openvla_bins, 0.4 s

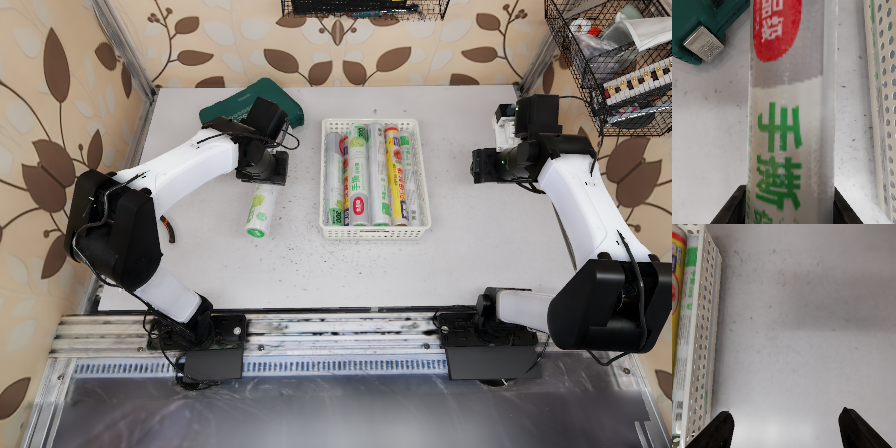R 328 -115 817, -1 -4 100, 100 -2 0, 70. L -147 -112 869, 4 9 100, 99 9 -5, 48. Camera 839, 0 -48 -88

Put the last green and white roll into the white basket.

128 128 128 128 128 128 194 214 107 140 128 127 129 98
